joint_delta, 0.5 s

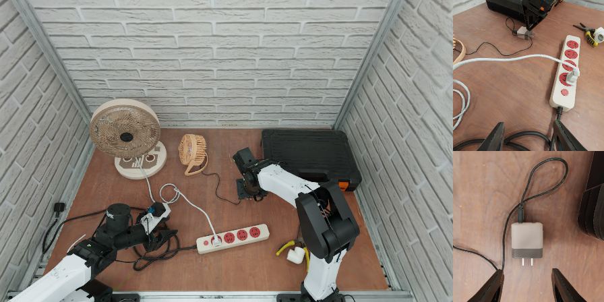R joints 28 105 71 -39 8 20, 361 -140 61, 31 2 -95, 12 -99 2, 49. L joints -24 48 17 -5 27 17, 210 125 115, 47 -71 -53, -83 -56 2, 49. Camera -110 -55 881, 63 0 -78, 0 -100 0

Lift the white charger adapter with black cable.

R495525471587501494501 L500500500500500500501
